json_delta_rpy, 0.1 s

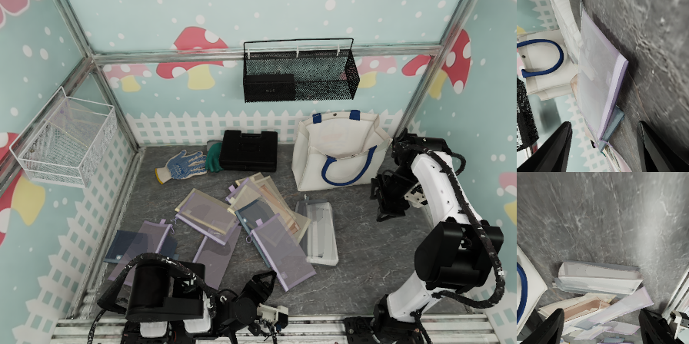R 286 -314 195, 1 16 -99, -100 4 -1, 69. L 134 2 42, 71 -61 -35, -18 32 -93, 58. Camera -150 27 886, 64 0 -77, -1 -100 -1

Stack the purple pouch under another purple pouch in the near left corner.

{"left": {"rotation": {"roll": -0.1, "pitch": 0.1, "yaw": 0.1}}}
